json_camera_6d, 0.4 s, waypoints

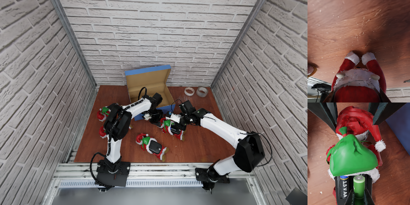R 147 149 847, -40 35 85, 35 -79 50, 13. L 48 146 891, 41 67 62, 35 -74 57, 48. Camera 886, 4 -61 -79
{"right": {"position": [0.147, 0.149, 0.847], "rotation": [-0.846, -0.496, -0.194, 0.351, -0.793, 0.498], "gripper": 0.013}, "left": {"position": [0.048, 0.146, 0.891], "rotation": [-0.845, 0.020, 0.535, 0.345, -0.743, 0.573], "gripper": 0.048}}

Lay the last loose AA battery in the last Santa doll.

{"right": {"position": [0.143, 0.164, 0.859], "rotation": [-0.855, -0.485, -0.183, 0.332, -0.784, 0.525], "gripper": 0.009}, "left": {"position": [0.048, 0.146, 0.892], "rotation": [-0.846, 0.020, 0.534, 0.345, -0.742, 0.575], "gripper": 0.043}}
